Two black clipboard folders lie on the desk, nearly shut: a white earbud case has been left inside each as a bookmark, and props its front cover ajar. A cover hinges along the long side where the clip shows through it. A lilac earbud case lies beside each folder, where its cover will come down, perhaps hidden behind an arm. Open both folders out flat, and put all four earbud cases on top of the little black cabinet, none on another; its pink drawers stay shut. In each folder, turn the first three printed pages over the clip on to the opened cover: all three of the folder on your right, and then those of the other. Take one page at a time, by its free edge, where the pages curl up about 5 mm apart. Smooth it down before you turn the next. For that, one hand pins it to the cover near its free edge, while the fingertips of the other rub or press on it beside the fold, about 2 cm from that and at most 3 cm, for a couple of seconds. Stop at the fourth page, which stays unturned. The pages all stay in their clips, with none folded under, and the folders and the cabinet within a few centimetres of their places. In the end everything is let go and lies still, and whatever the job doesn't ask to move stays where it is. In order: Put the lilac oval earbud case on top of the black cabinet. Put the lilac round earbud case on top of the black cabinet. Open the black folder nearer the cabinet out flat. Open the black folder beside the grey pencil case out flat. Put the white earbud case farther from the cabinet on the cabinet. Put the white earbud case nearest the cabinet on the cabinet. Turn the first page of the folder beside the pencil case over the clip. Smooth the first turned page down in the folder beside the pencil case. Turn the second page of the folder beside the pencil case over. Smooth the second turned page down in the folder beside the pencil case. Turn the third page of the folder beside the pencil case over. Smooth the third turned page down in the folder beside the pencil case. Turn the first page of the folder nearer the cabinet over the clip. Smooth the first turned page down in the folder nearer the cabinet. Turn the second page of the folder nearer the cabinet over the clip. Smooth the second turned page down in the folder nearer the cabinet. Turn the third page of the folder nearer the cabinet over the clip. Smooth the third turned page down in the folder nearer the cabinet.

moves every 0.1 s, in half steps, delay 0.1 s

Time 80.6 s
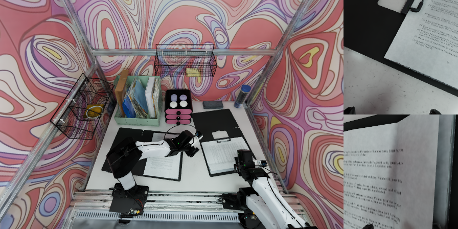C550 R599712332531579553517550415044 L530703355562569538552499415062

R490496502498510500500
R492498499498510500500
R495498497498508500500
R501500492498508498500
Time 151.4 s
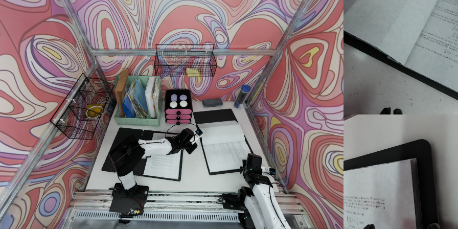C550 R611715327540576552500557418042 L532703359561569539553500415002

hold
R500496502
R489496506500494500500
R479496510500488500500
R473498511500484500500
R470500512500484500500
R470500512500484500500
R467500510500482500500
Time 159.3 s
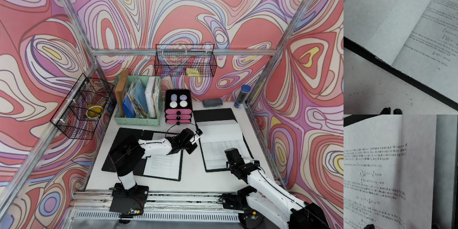C550 R592713335534577554508555417043 L532703359561569539553500415002

R507486503502506498500
R505488503
R504490501
R504494499
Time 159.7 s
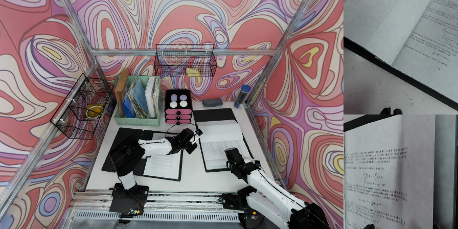C550 R592712335535576554506556417043 L532703359561569539553500415002

hold
hold
hold
hold
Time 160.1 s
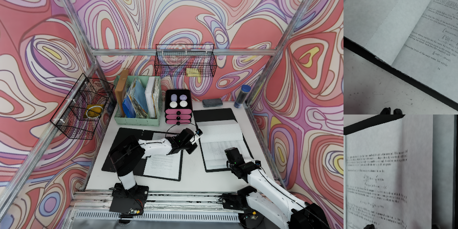C550 R593711335537576554506555417043 L532703359561569539553500415002

R496500501500498500460
R496502501500500500460
R494500501502500500478
R496502499
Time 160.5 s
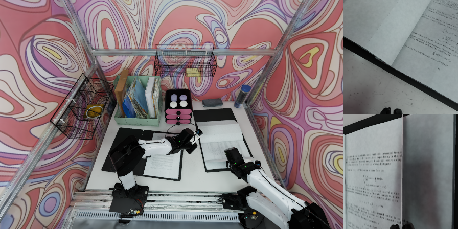C550 R593711335537576554506555417001 L532703359561569539553500415002

R497500496
R499500494
R507490482504500499499
R513480471508500501499
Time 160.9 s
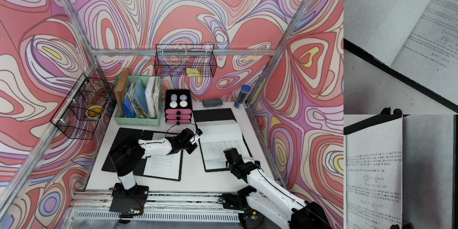C550 R592711335537575554506556418001 L532703359561569539553500415002

R515466473502500500499
R516466475492500499499
R509460492481500497499
R504450509475498498499
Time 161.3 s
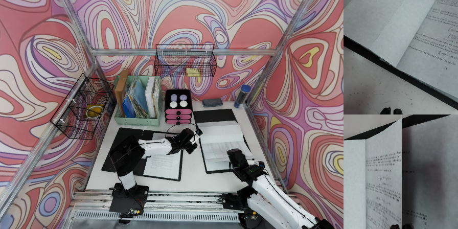C550 R594701333537572558505561421001 L532703359561569539553500415002

R501446526473498499499
R499444539473496499499
R498448557471496499499
R497452572469496497499
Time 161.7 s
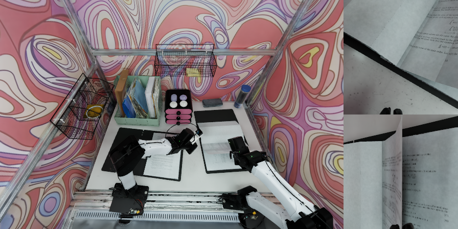C550 R593692340538578550505553415001 L532703359561569539553500415002

R496468578469494497499
R495482574469494497499
R497494562467494498499
R496504558467494498499
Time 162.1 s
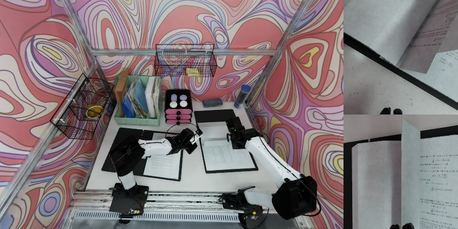C550 R592684356539583541504543410001 L532703359561569539553500415002

R497510551467494498499
R500516543469494497499
R499516531471494499499
R501516516475494498499
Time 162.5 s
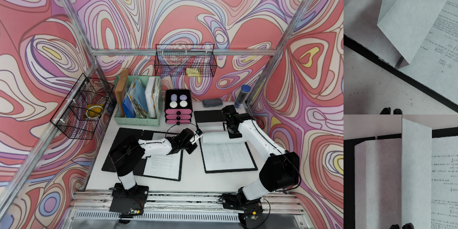C550 R591684368539587531504532405001 L532703359561569539553500415002

R502514510478494500499
R503516506480494500499
R503518506482494499499
R503518504482494499499
